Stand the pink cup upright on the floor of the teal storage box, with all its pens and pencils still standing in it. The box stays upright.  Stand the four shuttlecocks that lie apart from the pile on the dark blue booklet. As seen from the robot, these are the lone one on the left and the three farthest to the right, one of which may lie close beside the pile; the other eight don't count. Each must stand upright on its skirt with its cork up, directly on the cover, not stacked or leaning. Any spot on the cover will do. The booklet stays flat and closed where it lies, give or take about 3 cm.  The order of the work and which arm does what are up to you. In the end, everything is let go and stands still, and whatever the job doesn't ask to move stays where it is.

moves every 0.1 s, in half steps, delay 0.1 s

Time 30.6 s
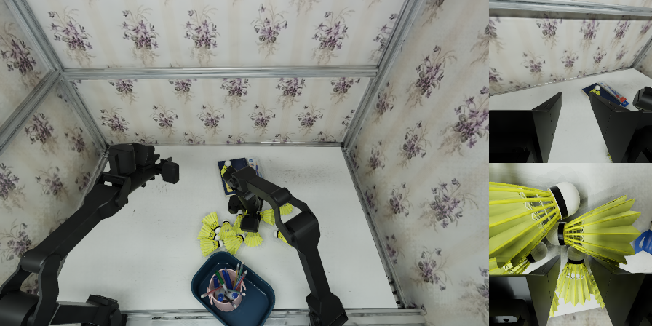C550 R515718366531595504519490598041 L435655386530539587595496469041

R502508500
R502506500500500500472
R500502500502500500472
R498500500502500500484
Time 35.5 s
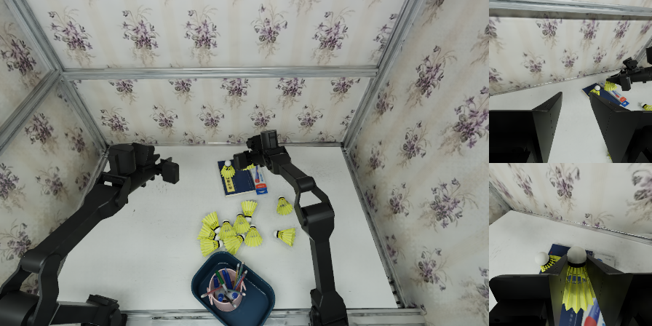C550 R499697426445554563582520554021 L435655386530539587595496469041

R486502516533500508490
R486502516531500508490
R488506517531500508490
R490508517531500508490
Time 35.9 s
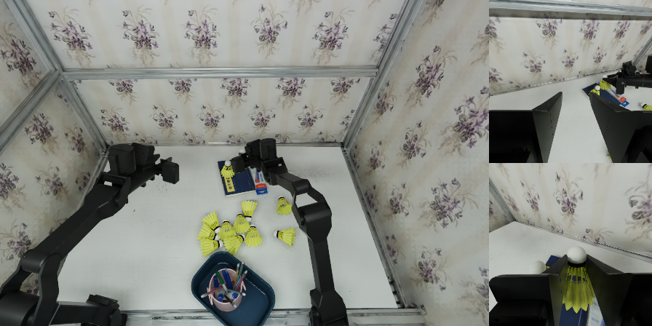C550 R496698429442535573581512558021 L435655386530539587595496469041

R488510513533500508490
R491512511533500510490
R493512509533500510490
R495514509531502510490
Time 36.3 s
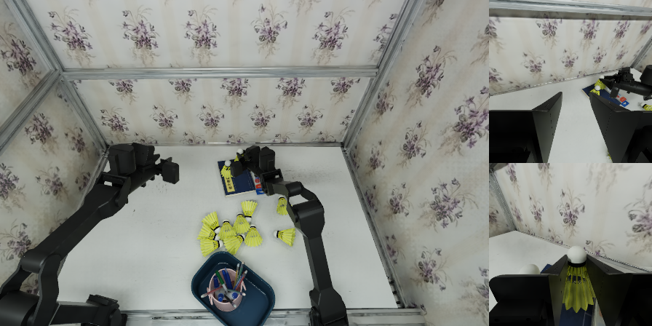C550 R494700431440514579580504560021 L435655386530539587595496469041

R497514506517502506490
R498514504506500501490
R498510502
R498510502
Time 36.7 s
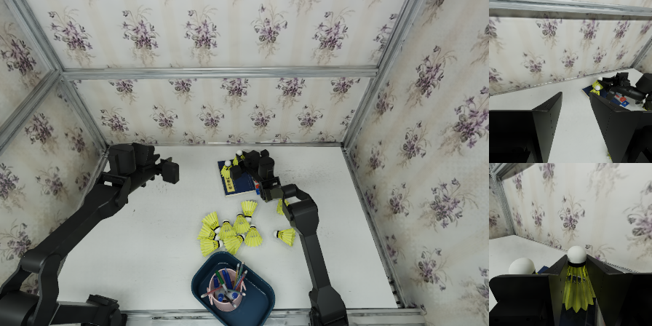C550 R494703432440507580580501560021 L435655386530539587595496469041

R500506502
hold
R500500500502500502522
R500498500502500502522
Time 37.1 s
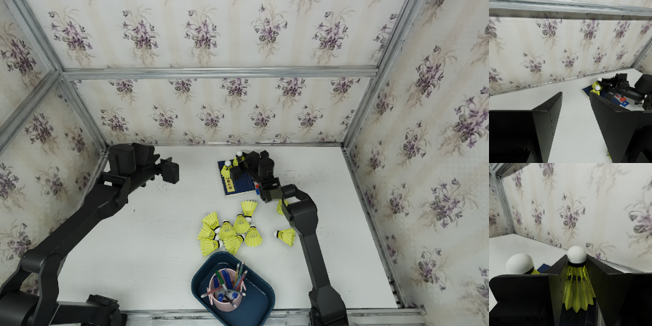C550 R494704432440506580580501560026 L435655386530539587595496469041

R500500500500500500515
hold
R502496498
R503490494
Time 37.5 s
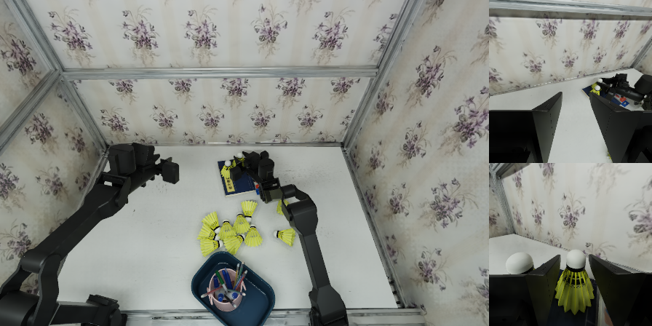C550 R494705432440506580580501560042 L435655386530539587595496469041

R507490493490502497500
R507488491482504496500
R509486489473506490500
R512488487465508489500
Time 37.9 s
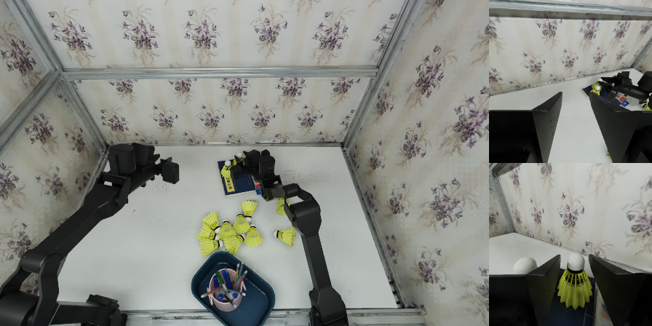C550 R495702430442516580581505558042 L435655386530539587595496469041

R512486485461508487500
R512484485461506487500
R512484485463506487500
R514486486464506485500
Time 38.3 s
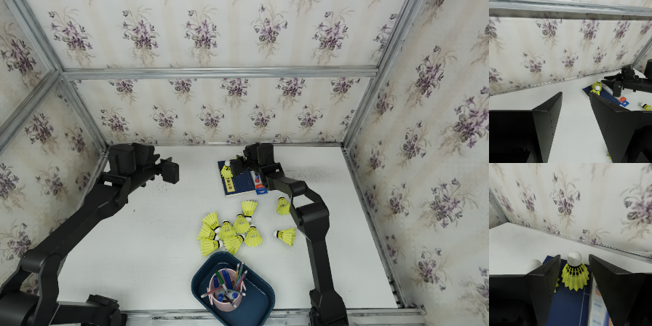C550 R498698427449545573585512551042 L435655386530539587595496469041

R514486486464506485500
R512484485464506485500
R514484486464506483500
R516486484464506483500
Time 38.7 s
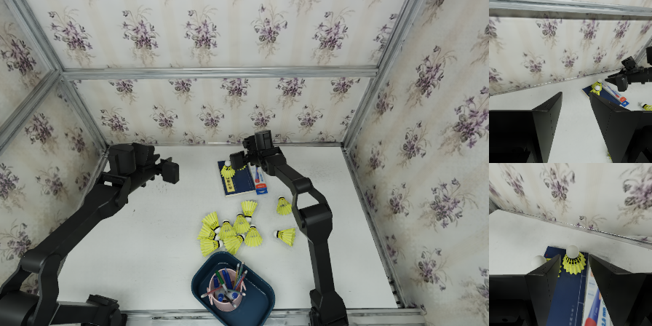C550 R500695425457565563588514545042 L435655386530539587595496469041

R514490484464506483500
R512492485464506483500
R507494493479504489500
R504498497494502497500
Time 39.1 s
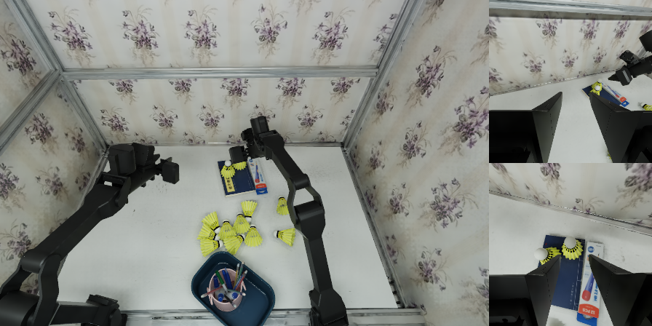C550 R503693422467582548591513539042 L435655386530539587595496469041

hold
hold
hold
hold
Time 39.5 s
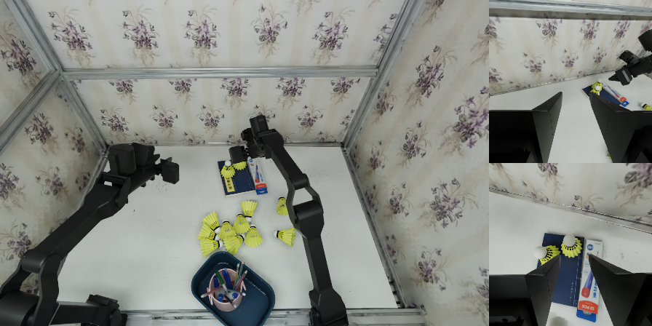C550 R503693422467581549591513539042 L435655386530539587595496469041

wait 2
R506504497496500498500
R522516485487504494500
R545530467477508489500
R565542450466514485500
R579544436458516482500
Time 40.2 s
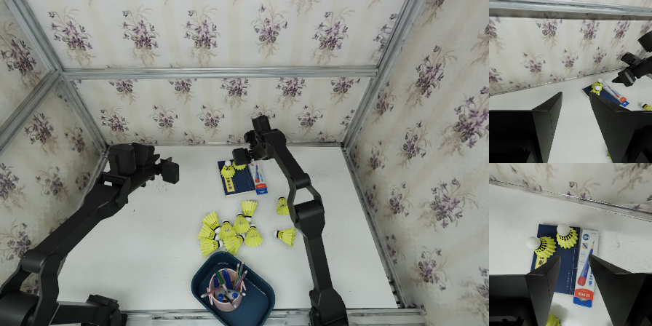C550 R510698417475589538593512533042 L435655386530539587595496469041

R585540422454518480500
R586534410452516478500
R585524406452516480500
R574512409456514482500
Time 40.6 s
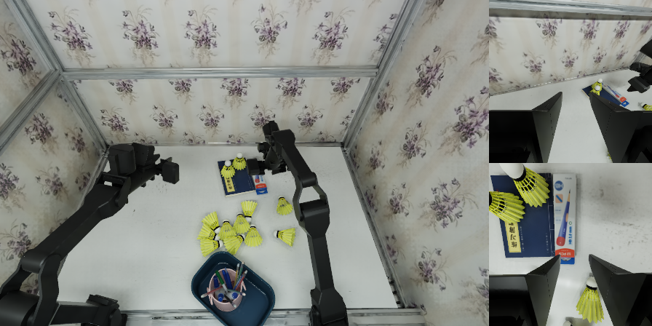C550 R527703400492599509598506519042 L435655386530539587595496469041

R563504421462512485500
R548500438469510488500
R529498461481506491500
R510500485492502497500
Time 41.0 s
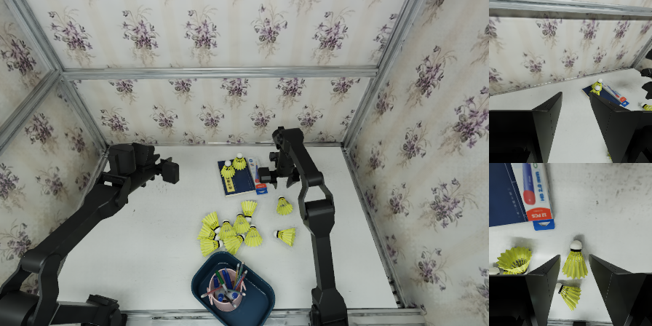C550 R537703387500599488599501511042 L435655386530539587595496469041

hold
hold
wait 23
R500512498
R502520496498500498500
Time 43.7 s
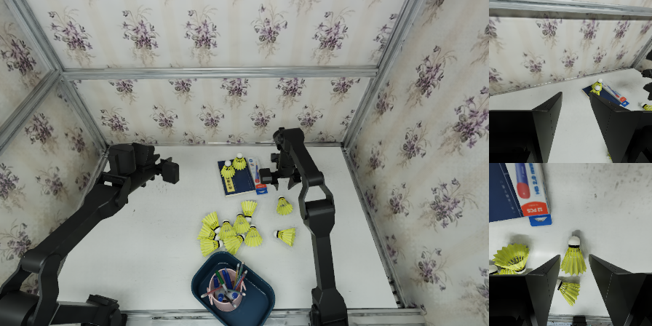C550 R537704387500599487599501511042 L435655386530539587595496469041

R501526496494500497500
R500524498
R502526496496502499500
R503526494494502499500
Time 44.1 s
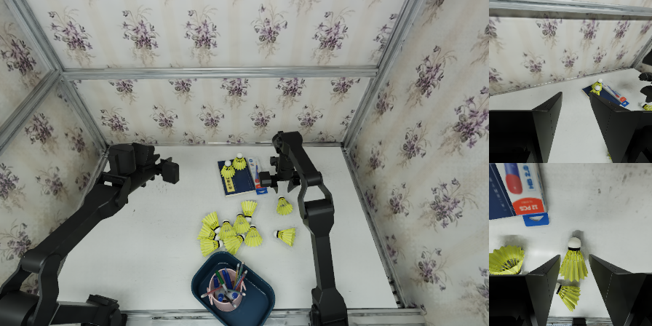C550 R538708386501599485599500511042 L435655386530539587595496469041

R500526498
R500526498496502499500
R501528494494502499500
R501526496494502499500
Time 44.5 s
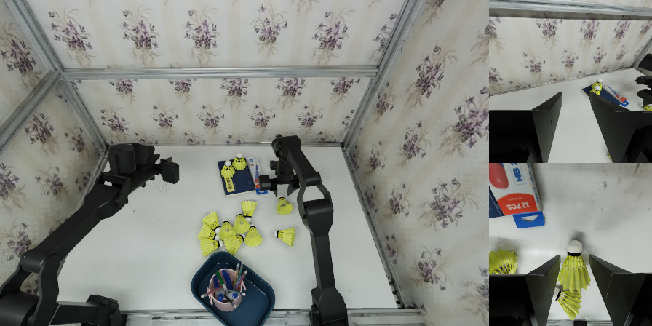C550 R538714386502598482600500510042 L435655386530539587595496469041

R500526498
R500526498496500498500
R501522496
R501516496
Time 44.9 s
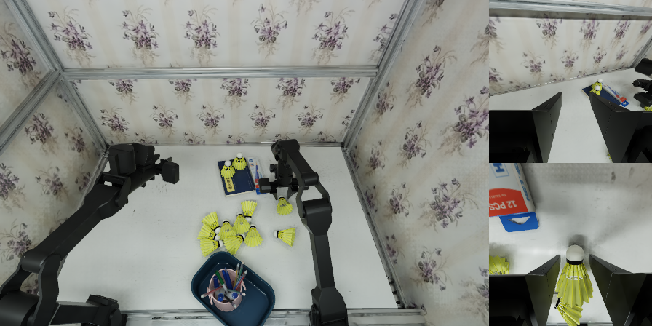C550 R538718385503598479600499510042 L435655386530539587595496469041

R500512498
R500508500
R500504500500502500471
R500502500500502500471
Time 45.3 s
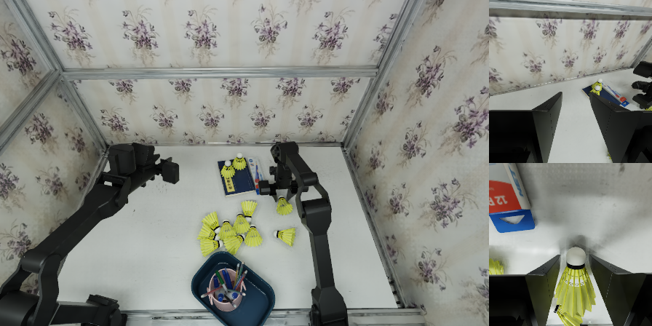C550 R538720385503598479600499509028 L435655386530539587595496469041

R500502498500500500485
R498502498500498500493
R500502500498500500493
R500502498498500500493
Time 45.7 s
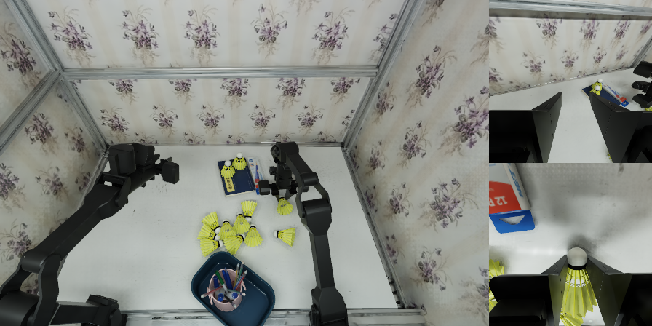C550 R538720385503598479600499509021 L435655386530539587595496469041

R498490502
R498482504
R491470511509498505490
R485462510517498508490
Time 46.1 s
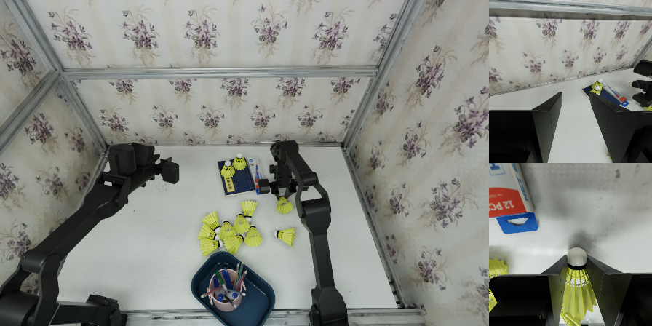C550 R538717385502598480600499509021 L435655386530539587595496469041

R476460513526498514490
R473458519534498517490
R469460518536496517490
R467460520536494517490
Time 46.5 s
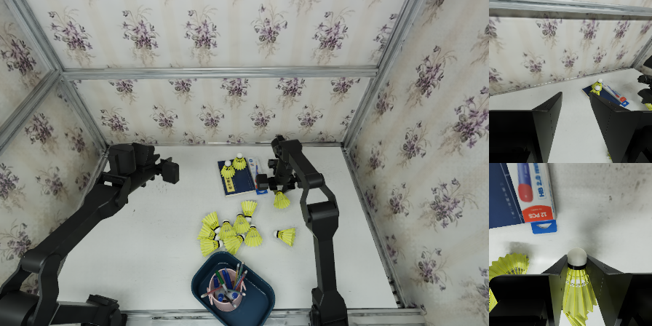C550 R533709389492600502599508512020 L435655386530539587595496469041

R465462518534494517490
R467460518534494517490
R465460520536492517490
R465462520536492519490
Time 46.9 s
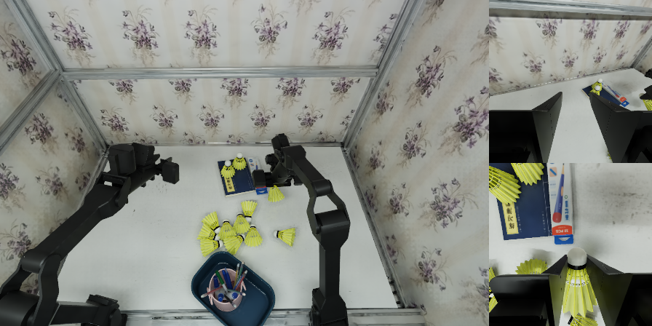C550 R526702392480595525597516519020 L435655386530539587595496469041

R463462519536492519490
R463462519534490517490
R465464518536490517490
R470468516536492517490
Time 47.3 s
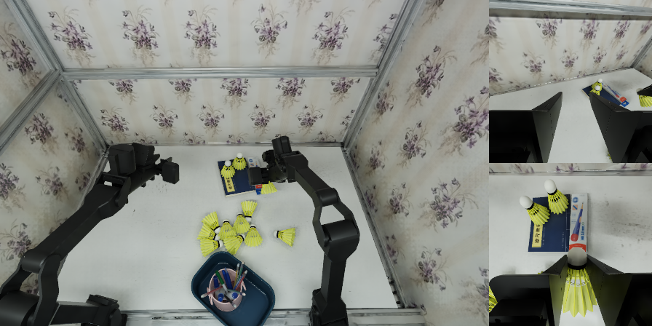C550 R519695396466582546593522530020 L435655386530539587595496469041

R483480510521494509490
R496492503506498503490
hold
hold
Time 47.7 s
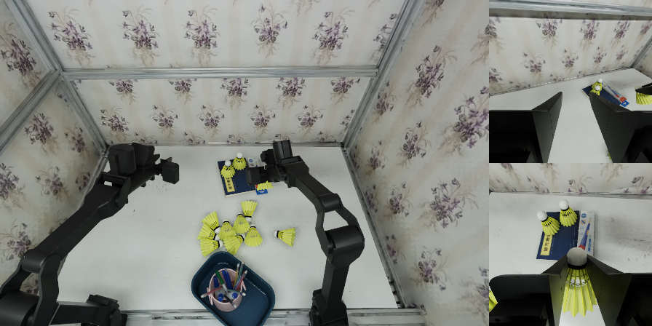C550 R517693397462576552591523534020 L435655386530539587595496469041

hold
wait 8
R487502510506496501490
R454508526518486502490
R431510537528478506490
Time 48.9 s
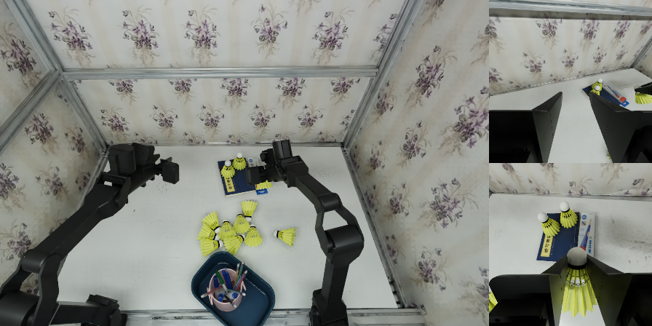C550 R513694400459573554590522538020 L435655386530539587595496469041

R438508530526480505490
R470506512512490502490
R494502503
hold
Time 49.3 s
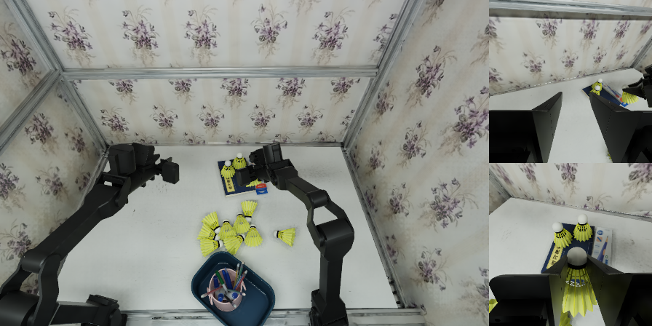C550 R505695403452566558585519548020 L435655386530539587595496469041

hold
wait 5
R495500507513500506490
R490500517527498512490
R487504521533498512490
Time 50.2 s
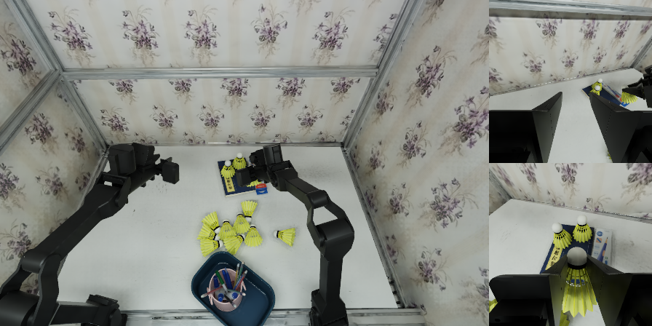C550 R504695405450559563585518550020 L435655386530539587595496469041

R487502521533498512490
R487506521533498512490
R488508519533496512490
R488506519535496513490
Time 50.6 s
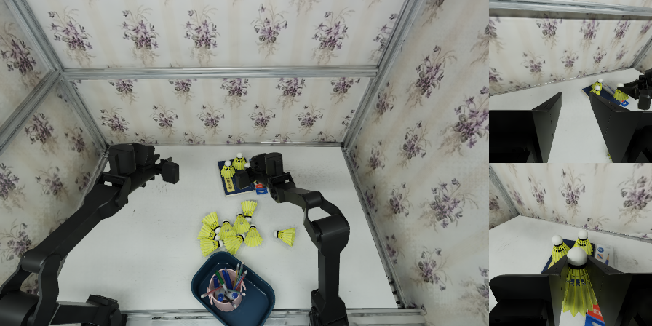C550 R502696409445539574582513555020 L435655386530539587595496469041

R490508517533496512490
R490514515533498512490
R492514513533498510490
R493516511533498510490
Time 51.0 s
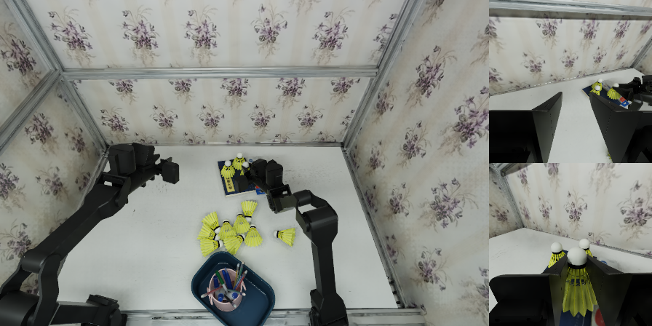C550 R500699413441516579580506559020 L435655386530539587595496469041

R493518509533496510490
R495518505521498507490
R498514502508498503490
R498510502
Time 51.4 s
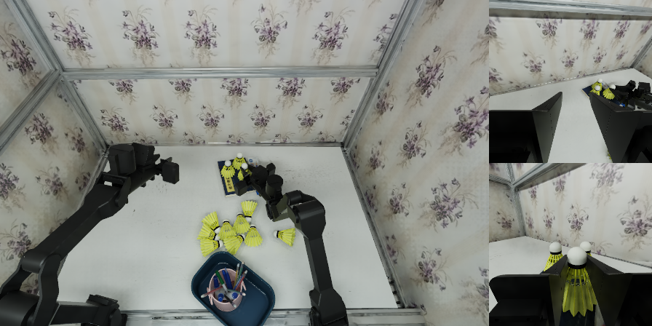C550 R499703414439501579579501561020 L435655386530539587595496469041

R498508502
R498506500
R500506500
R500502500500500500522
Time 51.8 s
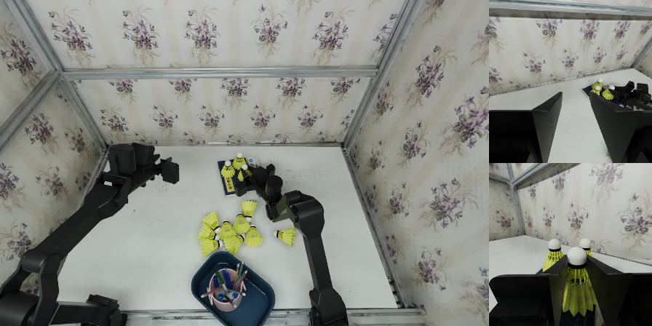C550 R499704414439501579579501561020 L435655386530539587595496469041

R500500500500500500522
R500500500500500500516
hold
R500498498
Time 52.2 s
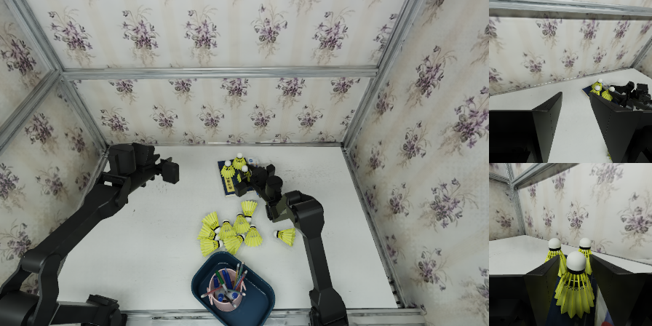C550 R499704414439501579579501561043 L435655386530539587595496469041

R502494496
R505490493492504497500
R507488491485506494500
R509488489475506489500
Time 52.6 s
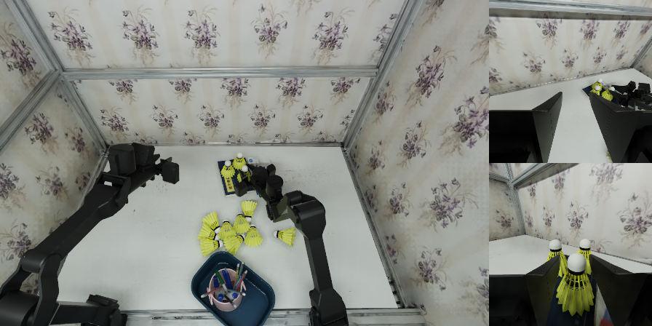C550 R500702413441506580580503559042 L435655386530539587595496469041

R507484489470506486500
R507484489468508484500
R508484487468508482500
R506486487468508482500
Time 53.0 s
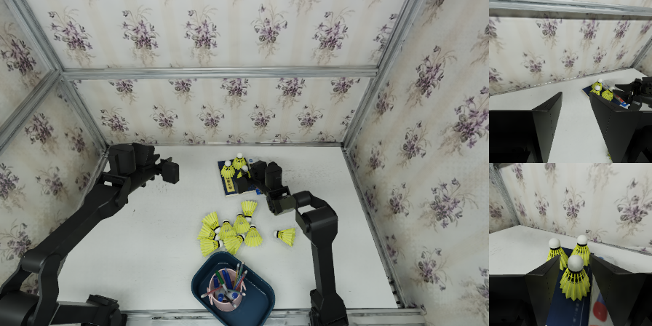C550 R502699410446530579584506554042 L435655386530539587595496469041

R508484487468506482500
R508484487470506482500
R508484487470506480500
R508482487470504480500
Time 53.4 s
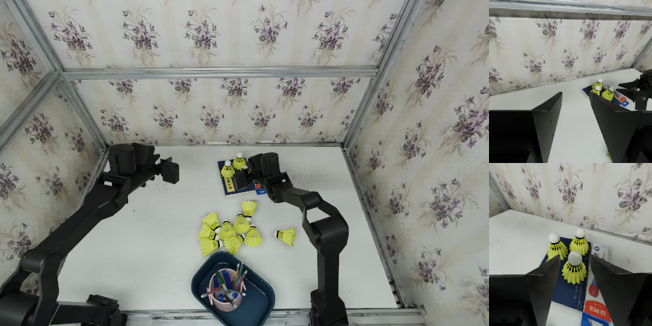C550 R503696408455553572587506549042 L435655386530539587595496469041

R506480487471504478500
R506484487469504478500
R508482487469504478500
R508484487471502476500
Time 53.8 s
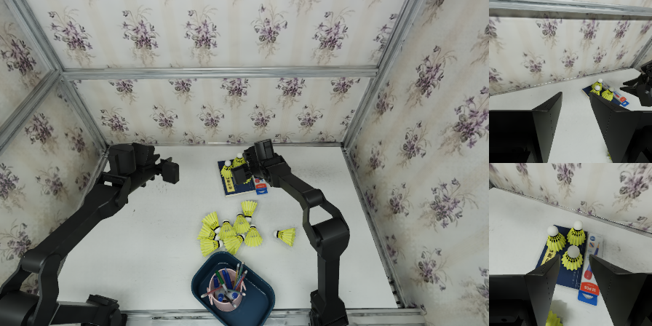C550 R504692405467573560588502546042 L435655386530539587595496469041

R506484487471500476500
R506486487471500476500
R506486487471500476500
R503490492482500486500
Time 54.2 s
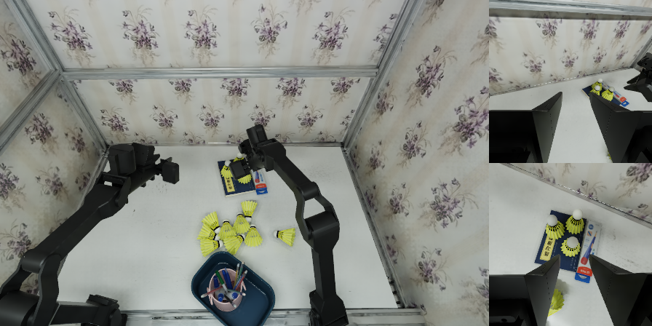C550 R506688403481589542588496547042 L435655386530539587595496469041

R501498496493500495500
hold
hold
hold
